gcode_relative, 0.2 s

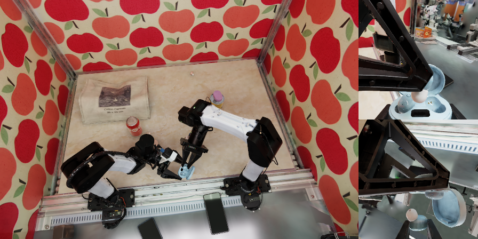R 64 -34 188, -73 44 -52, -29 -89 -35, 19. L 55 -16 134, -53 -85 -8, -85 51 13, 59. Camera -164 3 977, 48 -3 -88, -10 -99 -2

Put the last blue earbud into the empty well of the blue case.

T1 G91 G1 X-0.8 Y0.2 Z0.7 A-0.1 B0.2 C0.0 S14.8
T2 G91 G1 X0.1 Y-0.7 Z1.3 A-0.3 B-0.1 C-0.1 S44.8
